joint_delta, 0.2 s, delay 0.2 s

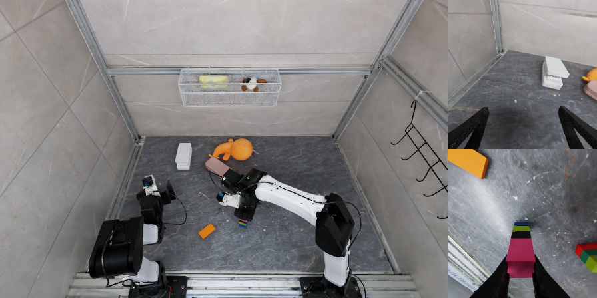R joints 52 112 94 -71 0 -18, 234 -10 105, 1 1 -100, 93 -36 0, 30. L joints 7 87 12 59 -4 -6, 362 362 101, 94 19 -27, 23 -97 10, 94. Camera -107 66 901, 65 1 -76, 1 -100 -1

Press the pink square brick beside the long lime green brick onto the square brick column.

R500502497499500508470
